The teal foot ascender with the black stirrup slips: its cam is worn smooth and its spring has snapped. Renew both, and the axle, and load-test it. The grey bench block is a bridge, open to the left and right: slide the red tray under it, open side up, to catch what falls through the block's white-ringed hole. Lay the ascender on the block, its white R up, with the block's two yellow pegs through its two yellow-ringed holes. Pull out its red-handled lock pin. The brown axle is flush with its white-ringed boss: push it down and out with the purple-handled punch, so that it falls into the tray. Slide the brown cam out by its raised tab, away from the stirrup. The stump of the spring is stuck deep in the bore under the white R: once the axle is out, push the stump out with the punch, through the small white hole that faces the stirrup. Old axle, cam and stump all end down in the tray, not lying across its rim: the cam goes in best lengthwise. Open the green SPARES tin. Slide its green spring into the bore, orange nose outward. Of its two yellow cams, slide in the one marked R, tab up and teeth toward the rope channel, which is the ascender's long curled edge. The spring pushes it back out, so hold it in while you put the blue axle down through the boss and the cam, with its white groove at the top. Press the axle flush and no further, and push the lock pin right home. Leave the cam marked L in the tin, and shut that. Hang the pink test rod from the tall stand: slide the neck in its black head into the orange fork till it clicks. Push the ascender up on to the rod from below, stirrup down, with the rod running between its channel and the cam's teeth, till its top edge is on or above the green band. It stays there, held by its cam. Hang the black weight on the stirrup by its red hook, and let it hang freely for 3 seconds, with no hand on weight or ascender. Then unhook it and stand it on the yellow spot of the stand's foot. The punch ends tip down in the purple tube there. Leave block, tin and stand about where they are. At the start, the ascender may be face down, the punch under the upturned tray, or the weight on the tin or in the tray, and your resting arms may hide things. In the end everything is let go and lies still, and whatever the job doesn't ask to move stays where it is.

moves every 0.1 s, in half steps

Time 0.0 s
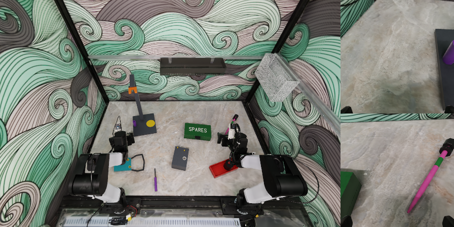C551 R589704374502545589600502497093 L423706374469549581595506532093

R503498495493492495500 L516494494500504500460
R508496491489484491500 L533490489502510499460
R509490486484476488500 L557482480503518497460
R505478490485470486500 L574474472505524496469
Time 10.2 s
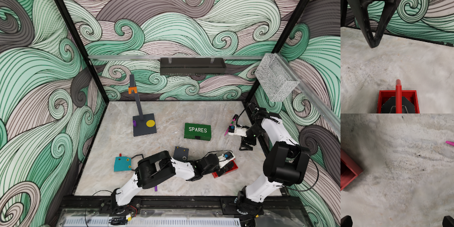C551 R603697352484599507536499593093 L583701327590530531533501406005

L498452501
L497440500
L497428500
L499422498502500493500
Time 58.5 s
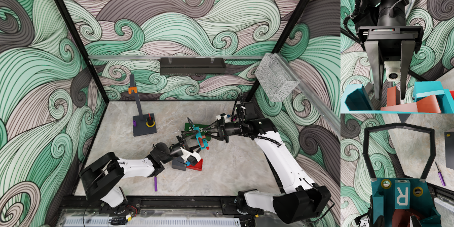C551 R540650341413547517538585464027 L536651335590476537537586465084

R485520510499504498500
R485520510
R491518508
R497514508
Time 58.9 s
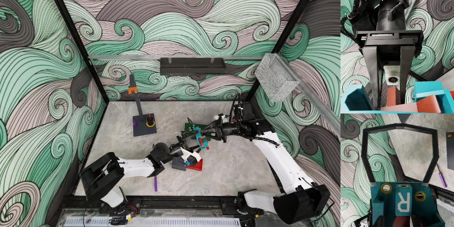C551 R538651342414547518538585463027 L536651335590476537537586465084

R498514507
R498514504
R498514504
R498512504
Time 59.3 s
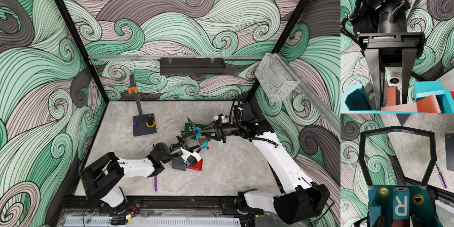C551 R538652342414547518538584462027 L536651335590476537537586465084

R500506503
hold
hold
hold
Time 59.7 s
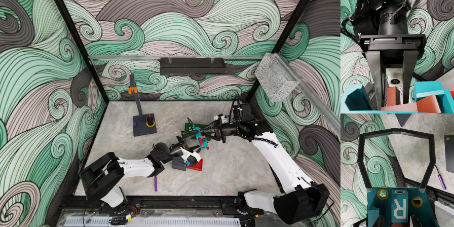C551 R538653343414547519538584462027 L536651335590476537537586465084

hold
R497504500
R496506501
R496508501498498501500
R494508502
R497504503
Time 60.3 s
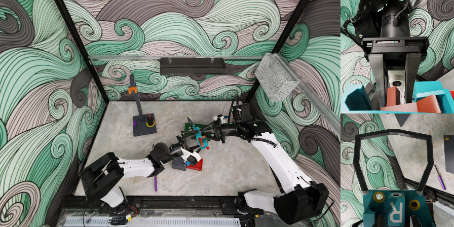C551 R538654343414548518539584462027 L536651334590476537537586465084

R497504503
hold
hold
hold
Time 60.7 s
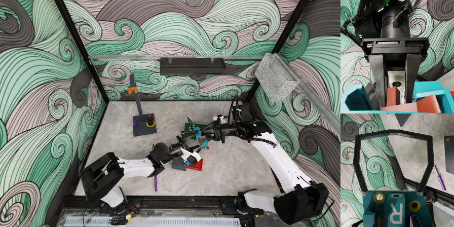C551 R538654343414547518538585463027 L536651334590476537537586465084

hold
R496504501
R491506502
R486508502
R484508503
R487508506
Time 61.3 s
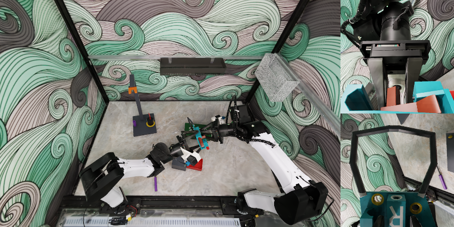C551 R535654342413547517538585463027 L536651334590476537537586465084

R489508509
R492508509
R494508508
R497506505
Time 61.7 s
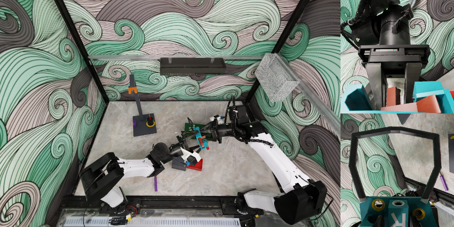C551 R534655343413546517538585463027 L536651334590476536537586465084

R500506506
R500504506
R498504504499502498491
R500504503499502498491
